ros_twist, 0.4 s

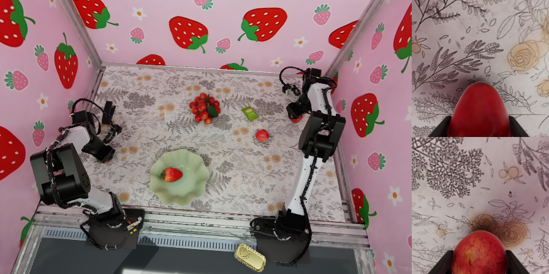R 492 -396 41, 14 -3 -99, 56 -82 10, 54. L 244 409 32, 12 6 -99, -52 -85 -11, 57. Camera -137 -30 959, 47 3 -88, 7 -100 1

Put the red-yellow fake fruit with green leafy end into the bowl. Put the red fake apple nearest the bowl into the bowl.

right_twist: {linear: {x: -0.003, y: 0.003, z: 0.034}, angular: {x: -0.01, y: -0.01, z: 0.01}}
right_gripper: {position: 0.043}
left_twist: {linear: {x: -0.042, y: -0.029, z: 0.093}, angular: {x: -0.04, y: 0.04, z: 0.09}}
left_gripper: {position: 0.050}
